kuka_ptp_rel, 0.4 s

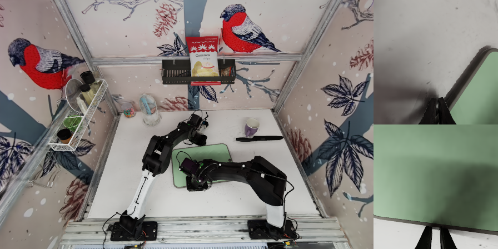R joints 60 112 71 -38 -3 55, 188 35 14, 4 19 -98, 9 -98 -18, 8. L joints -30 142 115 -37 22 0, 462 -40 15, 15 -52 -84, -61 -72 34, 2. Camera -119 58 895, 64 1 -77, -1 -100 -2

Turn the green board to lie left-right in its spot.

R: PTP_REL {A1 -0.03, A2 -0.18, A3 -0.06, A4 -0.27, A5 -0.12, A6 -0.24}
R: GRIP(9.0)
L: PTP_REL {A1 0.25, A2 0.00, A3 0.08, A4 0.51, A5 0.37, A6 0.05}
L: GRIP(2.8)
